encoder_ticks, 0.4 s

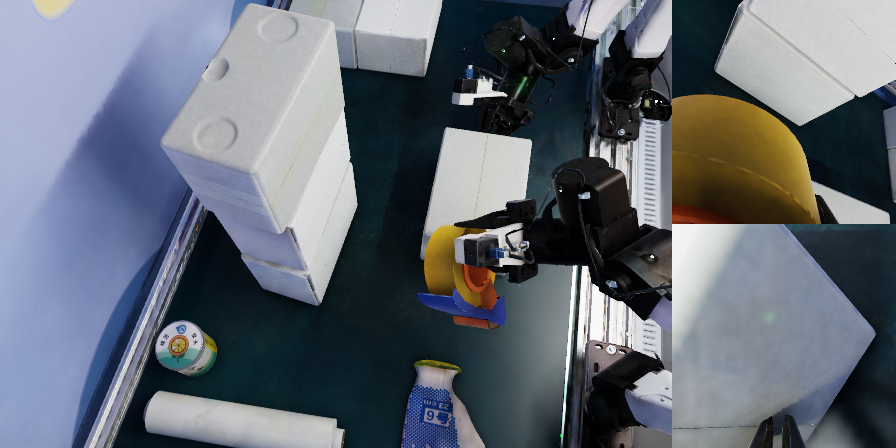R joints 14 86 19 23 -47 13, 247 -116 57, 29 83 -48, 49 -56 -67, 4. L joints -45 55 44 -27 -32 -61, 264 161 222, 84 -10 -53, 23 -82 52, 34. Camera 304 477 896, 19 -40 -90, -96 -25 -10
2211,3031,2270,2311,1513,2199,4,1536,2672,2547,1744,1689,1353,34

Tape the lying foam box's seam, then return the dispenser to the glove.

2211,3031,2270,2311,1513,2199,4,1270,2713,2500,2228,1311,1390,20
